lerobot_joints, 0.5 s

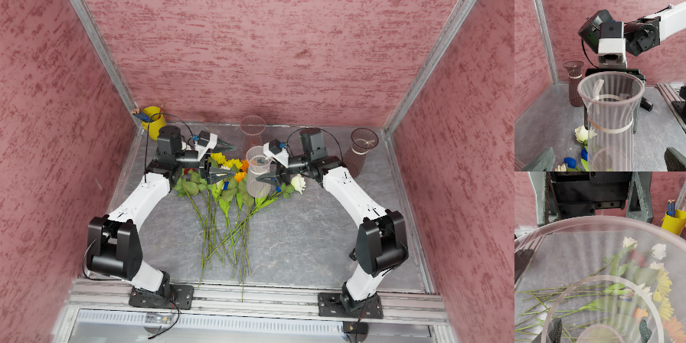R joints 22 99 81 -20 -62 -34, 346 -1 257, 1 95 -32, 100 -2 -2, 66. L joints -8 89 66 6 77 17, 345 89 304, 7 -99 -8, -100 -8 1, 91. Camera -131 -8 988, 54 2 -84, 5 -100 1
{"right_j1.pos": 22.0, "right_j2.pos": 99.4, "right_j3.pos": 81.5, "right_j4.pos": -20.4, "right_j5.pos": -61.9, "right_j6.pos": -33.6, "right_grip.pos": 71, "left_j1.pos": -8.3, "left_j2.pos": 88.7, "left_j3.pos": 65.8, "left_j4.pos": 5.7, "left_j5.pos": 77.0, "left_j6.pos": 16.8, "left_grip.pos": 99}

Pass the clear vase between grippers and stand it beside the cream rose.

{"right_j1.pos": 22.0, "right_j2.pos": 99.4, "right_j3.pos": 81.3, "right_j4.pos": -20.4, "right_j5.pos": -61.6, "right_j6.pos": -33.6, "right_grip.pos": 26, "left_j1.pos": -18.9, "left_j2.pos": 93.9, "left_j3.pos": 66.5, "left_j4.pos": 17.8, "left_j5.pos": 66.3, "left_j6.pos": 8.5, "left_grip.pos": 100}
